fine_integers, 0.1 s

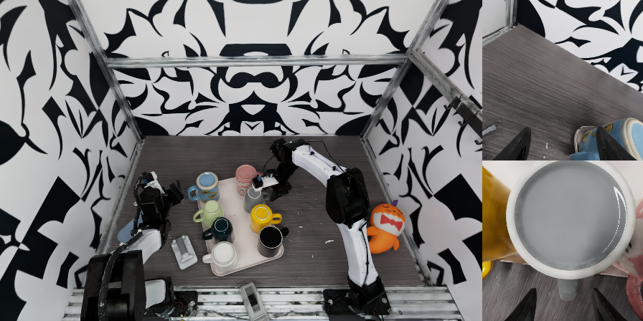R 374 -52 62, -20 38 -90, 91 42 -3, 57. L 369 328 127, 93 1 -37, 18 -89 43, 68. Camera -119 64 893, 62 -1 -78, -1 -100 0
37387,-5248,6214,-14885,-23042,-3012,5707,36935,32816,12677,23345,5792,15842,6842

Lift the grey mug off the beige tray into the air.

37209,-4351,4891,-15096,-23070,-3346,4728,36255,28203,17848,19985,6907,14090,6844
